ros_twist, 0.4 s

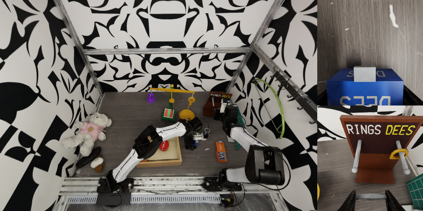R 413 -354 166, 85 -13 -51, -14 -99 1, 40. L 251 -167 26, -2 -36 -93, -100 4 0, 88. Camera -123 63 903, 62 -1 -78, -1 -100 0

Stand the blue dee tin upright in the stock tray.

right_twist: {linear: {x: 0.041, y: 0.060, z: -0.011}, angular: {x: 0.00, y: 0.01, z: 0.02}}
right_gripper: {position: 0.033}
left_twist: {linear: {x: 0.000, y: 0.000, z: 0.000}, angular: {x: 0.00, y: 0.00, z: 0.00}}
left_gripper: {position: 0.089}
